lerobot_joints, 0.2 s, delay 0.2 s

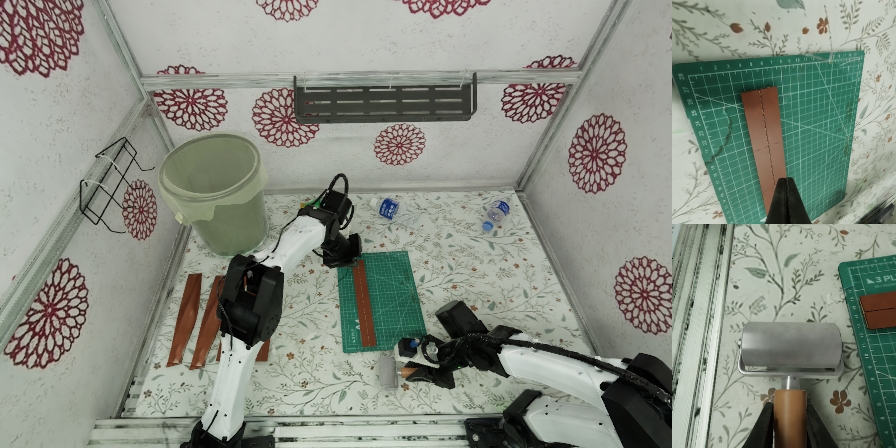R joints 31 70 20 -18 -36 -43, 136 -108 38, -2 67 -74, 99 -9 -11, 23. L joints -30 133 113 -53 22 -30, 418 -7 82, 6 -46 -89, -9 -89 45, 0. Camera -104 68 878, 64 -3 -77, -7 -100 -2
{"right_j1.pos": 31.0, "right_j2.pos": 69.8, "right_j3.pos": 20.4, "right_j4.pos": -17.5, "right_j5.pos": -36.2, "right_j6.pos": -42.6, "right_grip.pos": 24, "left_j1.pos": -29.6, "left_j2.pos": 132.9, "left_j3.pos": 112.9, "left_j4.pos": -52.9, "left_j5.pos": 21.6, "left_j6.pos": -29.5, "left_grip.pos": 0}

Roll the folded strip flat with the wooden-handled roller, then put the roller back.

{"right_j1.pos": 33.3, "right_j2.pos": 70.1, "right_j3.pos": 13.2, "right_j4.pos": -0.4, "right_j5.pos": -40.1, "right_j6.pos": -43.6, "right_grip.pos": 0, "left_j1.pos": -40.6, "left_j2.pos": 128.1, "left_j3.pos": 108.4, "left_j4.pos": -56.7, "left_j5.pos": -1.2, "left_j6.pos": -41.0, "left_grip.pos": 0}
